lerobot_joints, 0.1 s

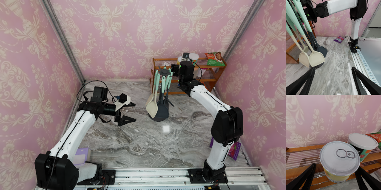R joints 18 108 94 0 27 5, 567 -198 314, 97 -15 -21, -15 -99 2, 89. L joints -10 73 65 -46 67 50, 244 99 276, 5 -95 -31, -100 -6 2, 89. Camera -121 60 857, 63 -1 -77, -1 -100 1
{"right_j1.pos": 18.4, "right_j2.pos": 107.6, "right_j3.pos": 94.5, "right_j4.pos": 0.0, "right_j5.pos": 26.5, "right_j6.pos": 5.2, "right_grip.pos": 96, "left_j1.pos": -10.4, "left_j2.pos": 73.1, "left_j3.pos": 64.8, "left_j4.pos": -45.5, "left_j5.pos": 67.1, "left_j6.pos": 50.4, "left_grip.pos": 95}

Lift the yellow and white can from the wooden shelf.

{"right_j1.pos": 17.9, "right_j2.pos": 110.2, "right_j3.pos": 96.9, "right_j4.pos": 0.4, "right_j5.pos": 28.3, "right_j6.pos": 6.2, "right_grip.pos": 94, "left_j1.pos": -10.4, "left_j2.pos": 73.1, "left_j3.pos": 64.8, "left_j4.pos": -45.5, "left_j5.pos": 67.1, "left_j6.pos": 50.4, "left_grip.pos": 95}
